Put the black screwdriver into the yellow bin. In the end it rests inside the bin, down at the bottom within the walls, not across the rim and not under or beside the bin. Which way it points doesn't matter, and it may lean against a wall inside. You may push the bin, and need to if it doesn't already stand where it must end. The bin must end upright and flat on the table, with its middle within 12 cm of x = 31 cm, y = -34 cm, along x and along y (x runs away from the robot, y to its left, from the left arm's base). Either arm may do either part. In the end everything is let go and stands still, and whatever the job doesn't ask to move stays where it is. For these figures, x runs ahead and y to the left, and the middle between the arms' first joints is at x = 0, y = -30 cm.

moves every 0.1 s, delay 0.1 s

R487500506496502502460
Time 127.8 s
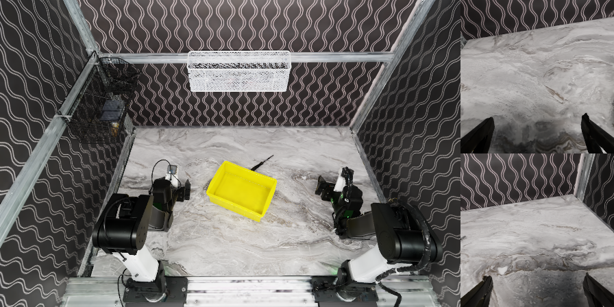C552 R603704376514531594598508483094 L446712384505545589599509489093

R475500512492504505460
R465498518489506507478
R466497519487509508500
R470503515484511508500
R472509512481513508500
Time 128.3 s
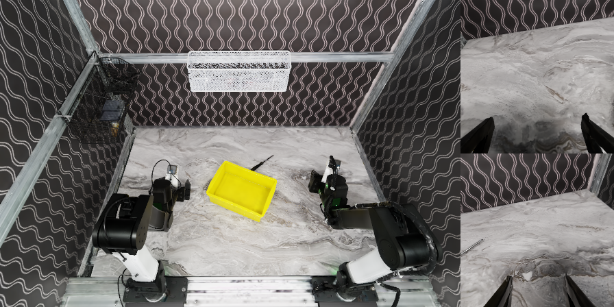C552 R590701383512538592598513482053 L446712384505545589599509489093

R472511510481513508500
R471514510480513507500
R471517508479512507500
R470517508479512506500
R470515507480512506500
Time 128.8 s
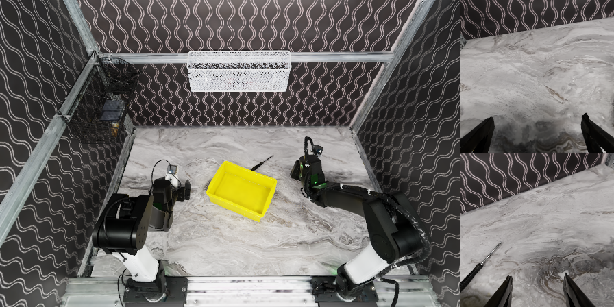C552 R574699392514555582594520471053 L446712384505545589599509489093

R469514507480511506500
R469515506480511506500
R470515505480511505500
R469517504480510505500
R468518503479510505500
